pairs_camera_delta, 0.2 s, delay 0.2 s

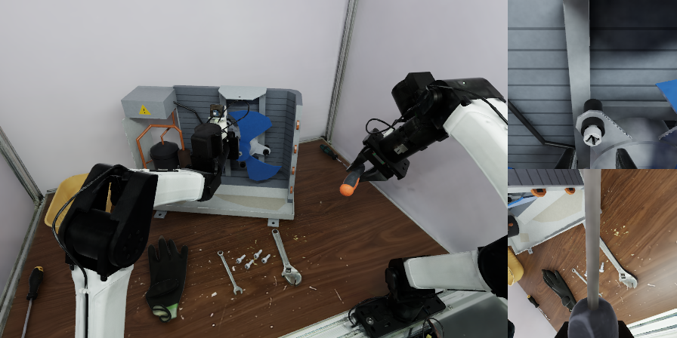R 233 7 628, -47 49 73, 69 72 -4, 24. L -83 -105 804, 10 -57 81, 99 6 -8, 29. Camera 657, 0 -80 -59

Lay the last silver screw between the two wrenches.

R: position x=+0 y=+0 z=+0 rotation rx=+0.1 ry=-0.1 rz=+0.0 grip=-24 | L: position x=+1 y=-5 z=-3 rotation rx=+0.7 ry=+0.0 rz=-0.4 grip=+1
